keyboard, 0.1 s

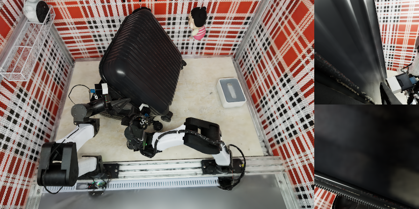R -114 729 412, -10 2 100, 81 58 7, 0. L -132 624 406, 94 -19 29, 29 -4 -96, 41. Camera 930, 0 86 50, 100 1 0

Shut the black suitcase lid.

L> a11 f2 w1 q3 j2
